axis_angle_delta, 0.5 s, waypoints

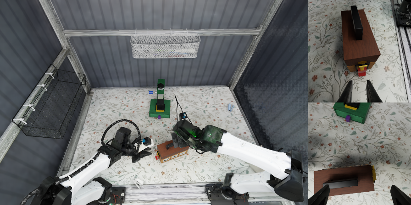R 221 -92 195, 56 12 -82, 22 -98 1, 92. L 178 81 108, 13 -81 -57, -99 -16 1, 20. Camera -122 54 880, 63 -1 -77, -2 -100 -1

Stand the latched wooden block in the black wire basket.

right position: 3.5 -7.5 2.3; rotation: 0.25 -0.61 0.75 8.4
left position: 0.9 -6.7 3.9; rotation: -0.59 -0.21 0.78 10.2; gripper: 3.5
